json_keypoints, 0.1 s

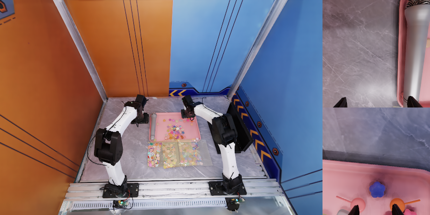R 503 -130 42, 45 3 -89, 9 -100 1, 36. L 390 205 129, 29 0 -96, -1 -100 0, 65. Camera -142 63 887, 66 0 -75, -2 -100 -2
{"right": {"points": [449.1, -134.4, 148.9, 500.9, -102.2, 41.8, 505.9, -158.2, 42.1]}, "left": {"points": [354.2, 204.4, 244.1, 389.2, 162.3, 129.3, 389.9, 247.0, 129.6]}}

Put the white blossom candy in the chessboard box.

{"right": {"points": [458.2, -135.6, 136.2, 509.7, -102.4, 29.1, 514.9, -159.7, 29.4]}, "left": {"points": [354.2, 204.4, 244.2, 389.2, 161.8, 129.3, 390.0, 247.4, 129.7]}}
